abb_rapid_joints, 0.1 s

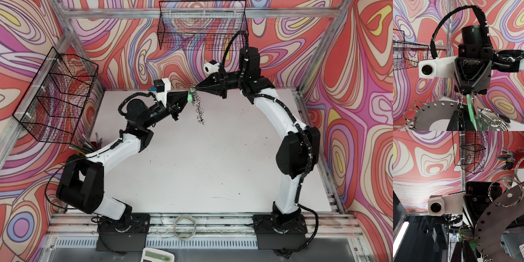R joints 20 109 105 -7 -83 81, 361 3 401, -23 97 -3, -4 -4 -100, 1. L joints -23 84 52 51 39 -16, 352 41 376, 44 -87 24, -90 -44 8, 3. Camera -184 -1 937, 56 2 -83, 1 -100 -2
T_ROB_R: MoveAbsJ [19.9,109.1,104.9,-7.1,-83.1,81.0], vmax, fine, tool0;
T_ROB_R: g_MoveTo 1.4;
T_ROB_L: MoveAbsJ [-22.6,83.7,51.8,50.8,39.0,-16.1], vmax, fine, tool0;
T_ROB_L: g_MoveTo 3.1;

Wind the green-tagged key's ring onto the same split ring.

T_ROB_R: MoveAbsJ [19.8,108.8,106.6,-8.5,-83.1,80.7], vmax, fine, tool0;
T_ROB_R: g_MoveTo 0.0;
T_ROB_L: MoveAbsJ [-24.5,89.3,49.9,69.5,33.5,-21.9], vmax, fine, tool0;
T_ROB_L: g_MoveTo 0.0;
